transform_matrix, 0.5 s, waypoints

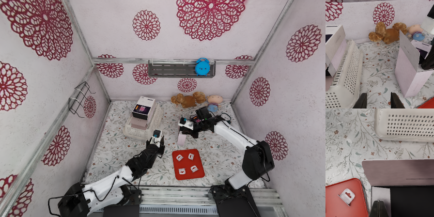R 318 -73 173, 15 66 -74, 97 -24 -2, 0. L 264 83 228, 89 -37 -27, -39 -92 -1, 30. Camera -119 87 937, 65 -3 -76, -5 -100 0
right matrix: 0.189 0.971 0.145 0.318 0.712 -0.238 0.661 -0.073 0.676 -0.022 -0.736 0.173; gripper: 0.000
left matrix: 0.245 -0.387 0.889 0.264 -0.111 -0.922 -0.371 0.083 0.963 -0.008 -0.269 0.228; gripper: 0.030

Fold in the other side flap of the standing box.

right matrix: 0.169 0.976 0.141 0.325 0.700 -0.219 0.680 -0.073 0.694 -0.016 -0.720 0.174
left matrix: 0.244 -0.387 0.889 0.264 -0.110 -0.922 -0.371 0.082 0.963 -0.007 -0.268 0.228
